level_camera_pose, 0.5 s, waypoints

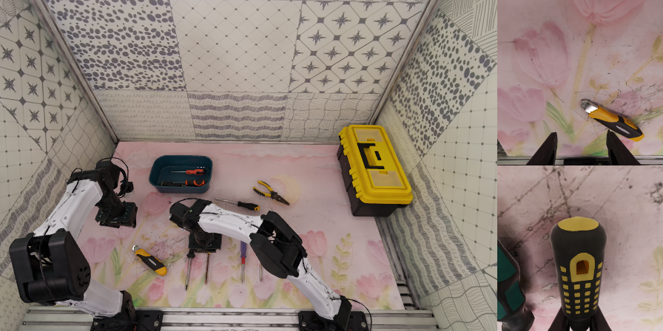R -124 881 336, 3 100 -1, 100 -3 -1, 19. L -391 789 383, 0 100 -1, 100 0 -2, 49. Camera 902, 1 78 63, 100 -1 0
R469720334503600499600497499019 L402697346500600499600500498049

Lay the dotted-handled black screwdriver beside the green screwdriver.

R468722334502600500600498499004
